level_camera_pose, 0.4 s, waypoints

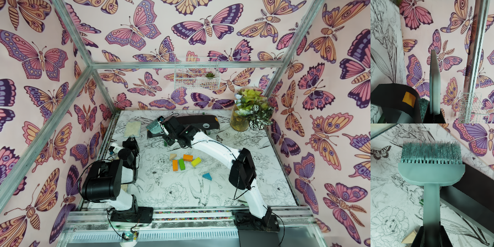R -87 703 496, -38 71 59, 72 -17 67, 19. L -302 732 500, -17 3 98, 0 -100 3, 3. Camera 898, 1 77 63, 100 -1 0
R478676374462571559572483567019 L424683375483503598500400503003

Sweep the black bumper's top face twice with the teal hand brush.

R514666377469575558589501546000 L424683375483503598500400503000
